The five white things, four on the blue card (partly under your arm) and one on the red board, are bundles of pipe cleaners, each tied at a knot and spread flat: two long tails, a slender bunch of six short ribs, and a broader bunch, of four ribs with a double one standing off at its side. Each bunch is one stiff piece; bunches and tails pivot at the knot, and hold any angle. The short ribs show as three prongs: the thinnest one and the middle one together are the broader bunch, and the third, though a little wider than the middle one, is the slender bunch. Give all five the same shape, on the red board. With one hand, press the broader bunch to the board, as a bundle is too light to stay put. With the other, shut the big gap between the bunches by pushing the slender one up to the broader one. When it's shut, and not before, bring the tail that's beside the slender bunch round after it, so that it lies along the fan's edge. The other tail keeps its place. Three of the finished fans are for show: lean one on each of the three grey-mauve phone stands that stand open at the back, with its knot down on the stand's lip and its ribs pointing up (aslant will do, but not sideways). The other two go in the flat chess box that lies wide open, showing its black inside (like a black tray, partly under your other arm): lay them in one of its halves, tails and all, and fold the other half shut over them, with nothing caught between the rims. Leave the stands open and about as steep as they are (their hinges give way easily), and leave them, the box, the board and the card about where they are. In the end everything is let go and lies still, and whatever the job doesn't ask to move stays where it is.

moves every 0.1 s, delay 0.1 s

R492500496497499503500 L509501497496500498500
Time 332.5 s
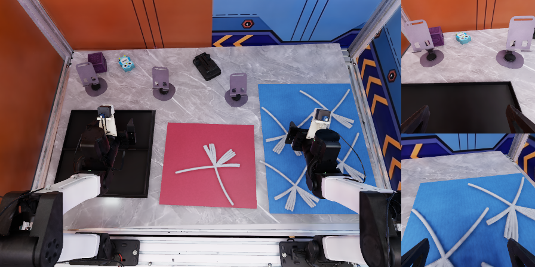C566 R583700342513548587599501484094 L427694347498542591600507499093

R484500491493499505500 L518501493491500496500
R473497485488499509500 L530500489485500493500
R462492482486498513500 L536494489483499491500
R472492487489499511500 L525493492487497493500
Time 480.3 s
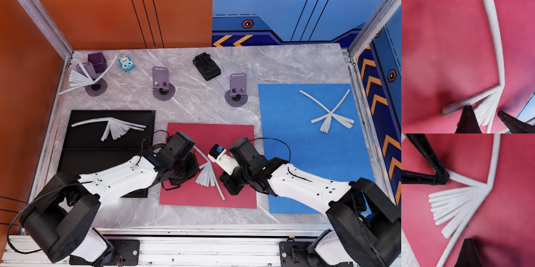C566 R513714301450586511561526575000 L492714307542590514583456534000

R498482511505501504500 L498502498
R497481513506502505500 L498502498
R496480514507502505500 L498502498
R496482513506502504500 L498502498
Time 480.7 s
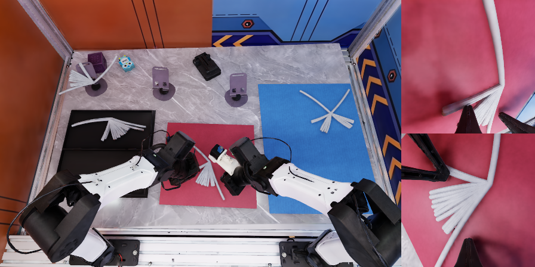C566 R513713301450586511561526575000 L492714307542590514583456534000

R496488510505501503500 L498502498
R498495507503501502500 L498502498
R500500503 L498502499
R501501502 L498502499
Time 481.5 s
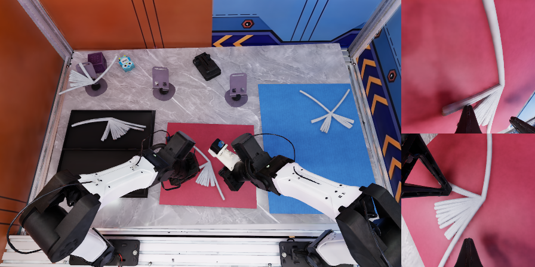C566 R512709304447583515561525575000 L492714307542590514583456534000

R502503498 L498502498
R502502498 L498502498
R501502499 L498502498
L498502498
L498502498
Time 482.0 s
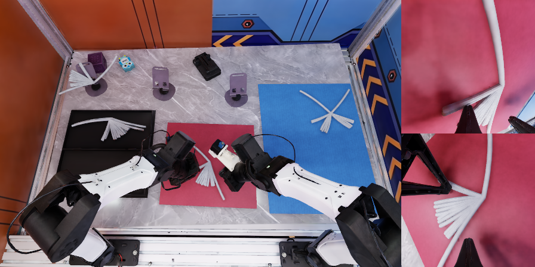C566 R512710304447583515561525575000 L492714307542590514583456534000

L498502498
R504492500 L499496500500500500500
R507483500 L500489501501500499500
R518476504499500498500 L502483502503500497500
R527472508499499496500 L503476503504500496500
R527475509498498496500 L504473504505500495500
R531484508497497495500 L505468504504499498500
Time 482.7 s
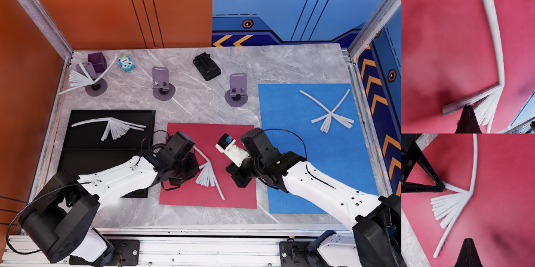C566 R518703307449584519564522574000 L491714307542590514583456534000

R534493507496495494500 L507465505502499501500
R538498509495495494500 L508462506501498503500
R525498505496494496500 L510463509503498501500
R523499505496494496514 L514470501501497504500
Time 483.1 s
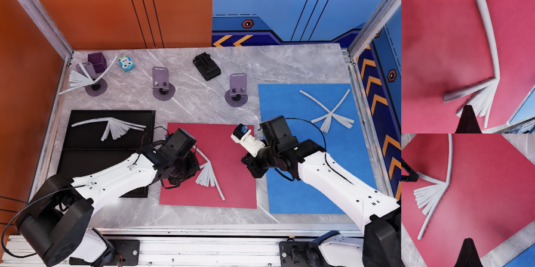C566 R533699314455587520567518572000 L492708307538592513585460535000

R526502506495494496506 L518476493498497508500
R533503510494494495500 L525476490497496511500
R525502507495495497500 L519481495498496508500
R524502506495494497506 L515486493497494510500
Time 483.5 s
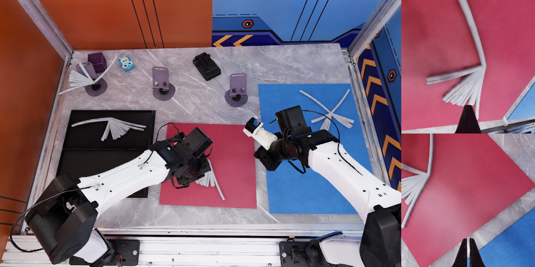C566 R541699317459589518566516573003 L498705304530595510588469534000

R526502506495494496506 L514488490496493512500
R533502511495495496500 L522486489495493513500
R525502508495496497500 L519485490497495509500
R525503506495495496505 L515486489497494510514
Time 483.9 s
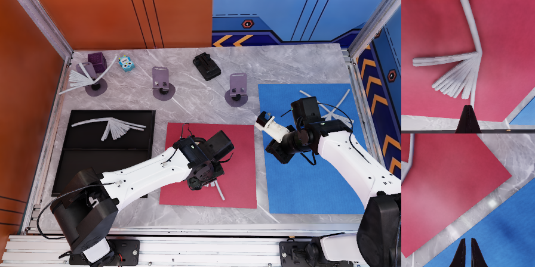C566 R551699322462591517566514574007 L504705300517598505591482538000

R528503507495495496505 L512489489496494512510
R536503512495495495500 L518490488496494514507
R528503508495497496500 L514490490497495510500
R527504507494496495505 L505494491498495506522
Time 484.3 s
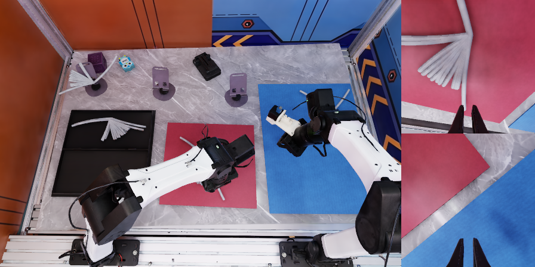C566 R561698327465592516566511575011 L511706296506600500591495540010

R529504506494495495505 L498497496500495504522
R536504511494496494500 L500500500501496502512
R529504506494497496500 L502500501502497501500
R528505505494497496506 L502497503502497500500
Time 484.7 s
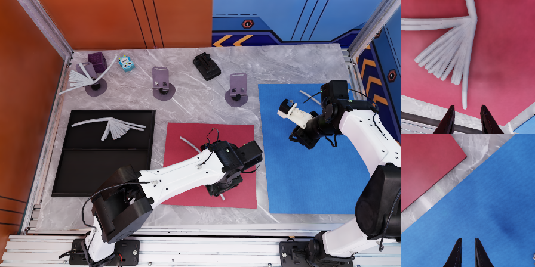C566 R572698332470594516565508575015 L511708294500600498591501541032

R529505505493496496506 L502493504502497499500
R535505510493496495500 L502492503502497498500
R527505506494497496500 L502492503502498499500
R527505505494497496505 L502492503502498499500
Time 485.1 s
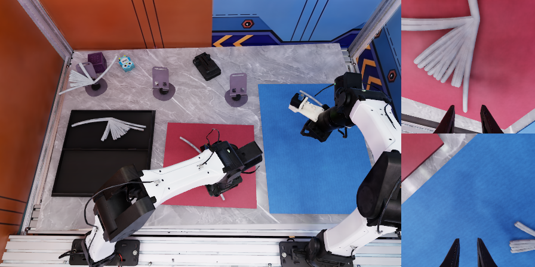C566 R582698337475596515565505576021 L511709294500600498591501542032

R529505505493497496505 L502492503502498499500
R535505510493497496500 L503492503
R527506505493498497500 L503492502
R527507503493498497506 L503492502
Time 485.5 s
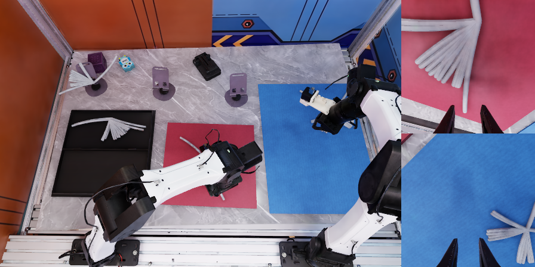C566 R594697343481597515565501576025 L511708294499600499590501544032

R528507503492497497506 L502493501
R534507509492497496500 L501495500
R525507505493497498500 L500496500
R527508502492498497505 L501496500
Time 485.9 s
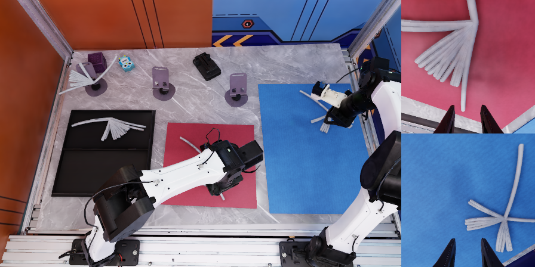C566 R603697347485598515564498577030 L511708295500600499590501544032

R527508502491497497505 L501496500
R533508508492497497500 L501497500
R523509503492497498500 L501497500
R521512498491498499506 L501497500
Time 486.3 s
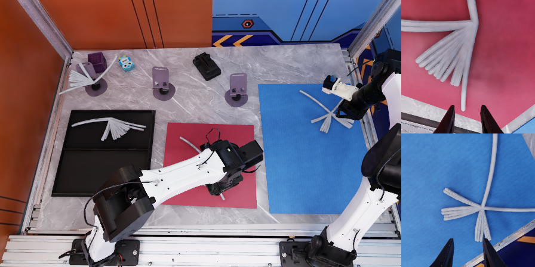C566 R615696354492599515563494577035 L511707295500600499590501544032

R517513495491498499506
R518513499492498499500
R515514498492498500500
R512513497492498500500
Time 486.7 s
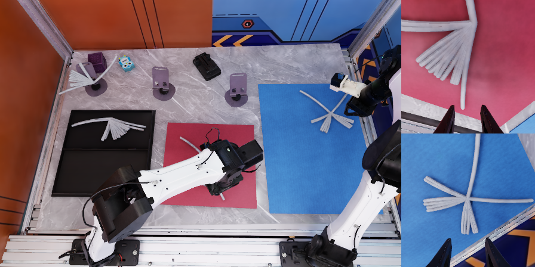C566 R621697356495599513562493578040 L511707295500600500590500544032

R507513494492499501500
R502516492492499502510
R499518491493499503510
R498520492493499503506
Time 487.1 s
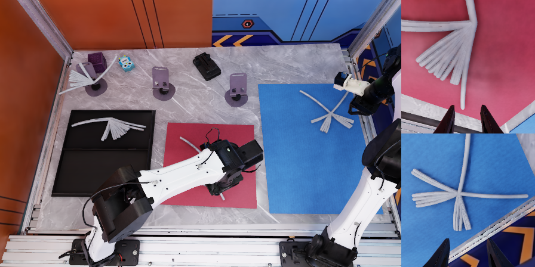C566 R624698356496599512562493578047 L511707295500600500590500544032

R499522492493499503500
R499524492493500503500
R499525492493500503500
R498522492493500503500
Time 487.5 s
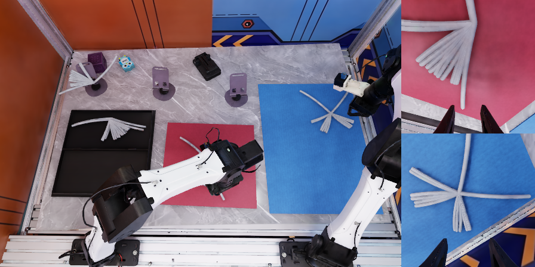C566 R624699356496599511562493578050 L511707295500600500590500544032

R497520491493500503500
R497518491493499503500
R497518491493500503500
R497518491493500503500
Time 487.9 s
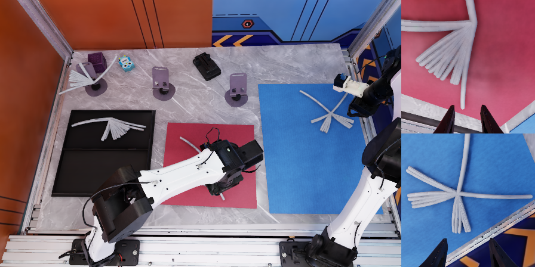C566 R625700357496599511562493578050 L511707295500600500590500544032

R497518491493500503500
R497515492494500503500
R498508494496500502500
R498501496
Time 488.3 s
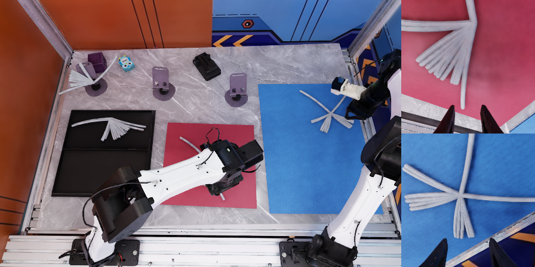C566 R624704355494600507562498578050 L511707295500600500590500544032

R499498498
R499497499
R499498500
R500498501
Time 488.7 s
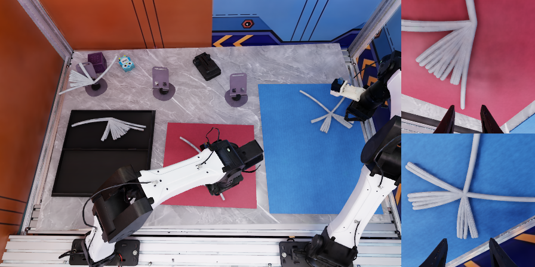C566 R624705354494600505562500579050 L511707295500600500590500544032

R500498501
R500498501
R500498501
R500498501
R500498501
R500498501
R500498501
R500498501
R500498501
R500498501
R500498501
R500498501
R499507500 L500507496500503500500
R498514500501499500500 L499513492500505500500
R498515499 L499514492500505500500
R498513500 L497516492500504500500
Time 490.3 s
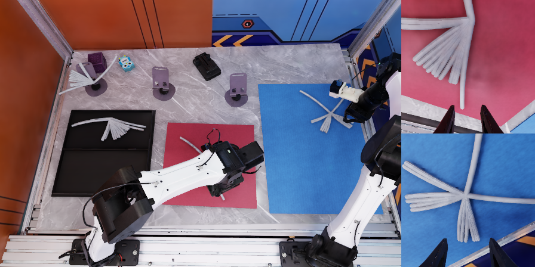C566 R624709353493600504562502579050 L512709293500600499591500542032

R499510503503499499500 L498514496500504499500
R499509503503499499500 L498514497500503499500
R500507503 L498512498
R501504504503499499500 L499512498
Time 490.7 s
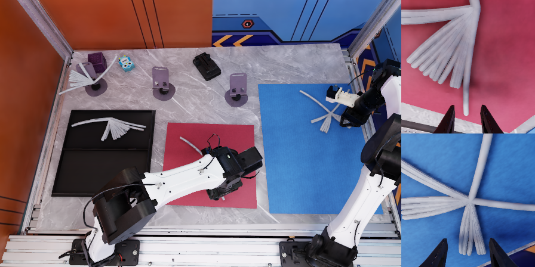C566 R623713353493600504561502579050 L511711292500600500592500540032

R501503504 L499512498
R499505502 L498513498
R499507501 L497515498
R499507500 L497515497
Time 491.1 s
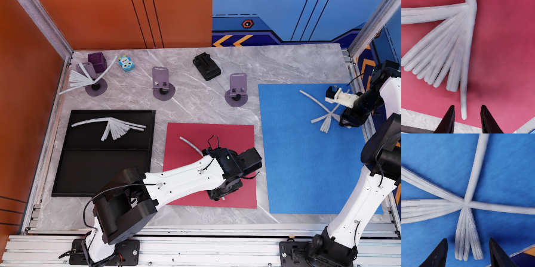C566 R624715354494600505561500579050 L512713292502600500592498539032

R499504501 L496514497
R499503501 L496512497
R499502500 L495512497
R499502499 L495512496
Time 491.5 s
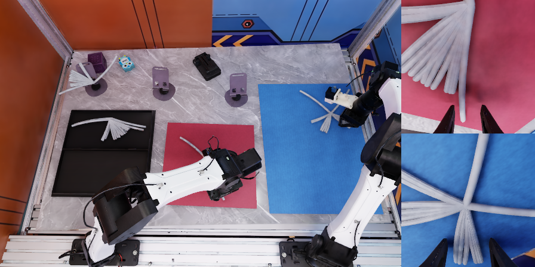C566 R624715354494600506561499579050 L512713293503600501592497539032

R498502499 L495512496
R498502499 L496510497
R499501499 L498508498
L499506499
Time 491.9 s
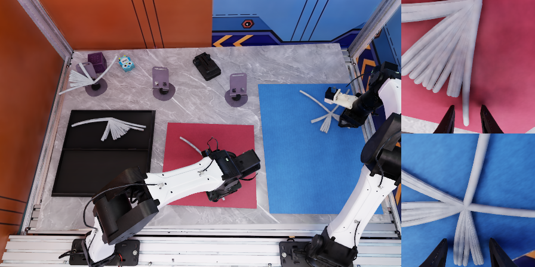C566 R624716354494600506561499579050 L511715292502600500592498539032

L498506499
L498505499
L498503499
hold
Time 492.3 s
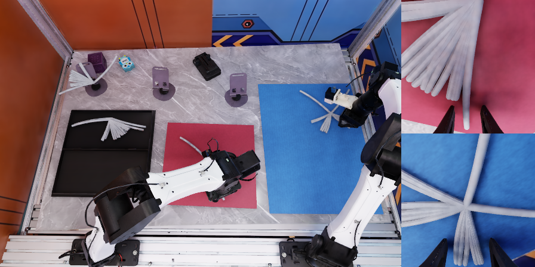C566 R624716354494600506561499579050 L511716292502600500592499538032

hold
R499501500500500500460 L499501499500500501468
R499501500500500500460 L499501499500500501468
R501500501500500500468 L501501500500500500487
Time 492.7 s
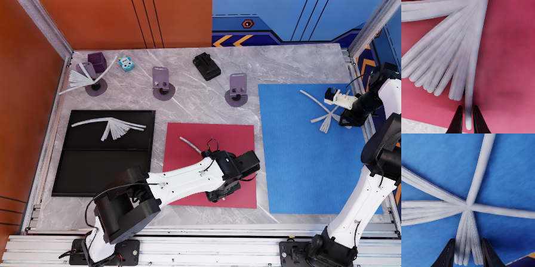C566 R623716353493600506561500580031 L511716292501600500592499538008

R501500501500500500472 L501499500
R501500501500500500472
R500500501500500500472
R500491501 L500489500
R500481501 L500479500
R493463497 L497463503
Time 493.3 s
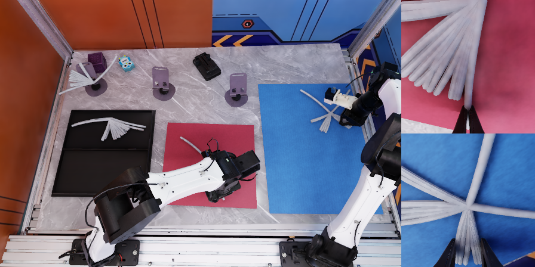C566 R623715354493600506561499580029 L511716292500600499592500538004

R485448494 L495447507
R471454486 L490448512503504500497
R460462484501499499490 L486452514505508502497
R452476482 L480460517506511504497
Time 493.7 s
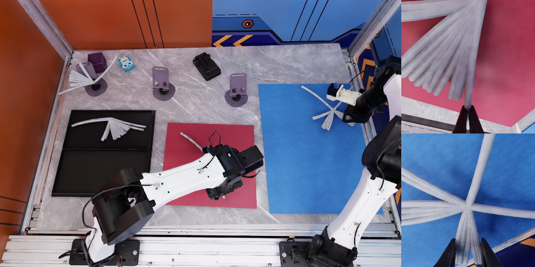C566 R620705351493600506560499580029 L510707292499600499594501535004

R465489488 L483470516506508504497
R469496491 L480473519507510504497
R470497490501503499490 L479472523508511504497
R463495486 L477470528509513504497
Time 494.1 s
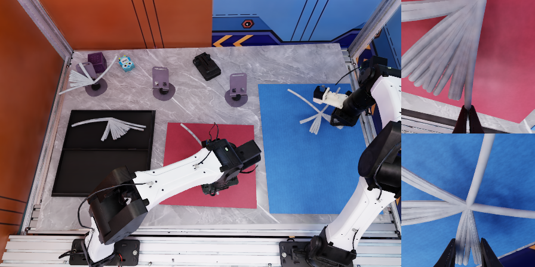C566 R607703346492600504558501582029 L506704295493600501596506526004

R469491493503501499490 L481472525509510502497
R469490495504501498490 L481472526510511502497
R469493493503502499490 L480472526510512503497
R462495487502502499490 L475473529510514505497
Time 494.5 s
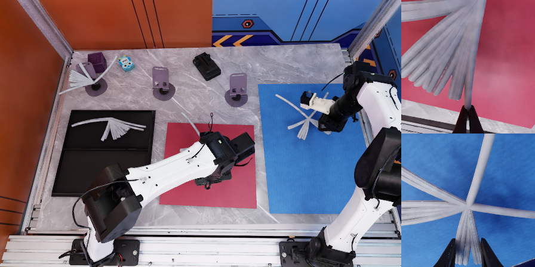C566 R596702342492600504556501583029 L501701301490599506598509515004

R469494491502502499490 L478476524509511504497
R469493491503503499490 L476477524509511505497
R468494491503503499490 L475477524509512505497
R462495486502503499490 L472477526510514506497
